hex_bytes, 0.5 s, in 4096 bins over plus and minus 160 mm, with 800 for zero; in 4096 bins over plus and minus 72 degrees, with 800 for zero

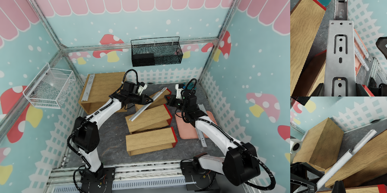R 123 609 492, -58 30 76, 71 64 29, 0. L 14 645 488, 84 50 22, 53 -65 -54, 41. Camera 863, -2 77 63, 100 3 0

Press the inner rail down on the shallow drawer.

B96BB0A847886D9607FFFB1D4BF9AF9D5803B1DFFF
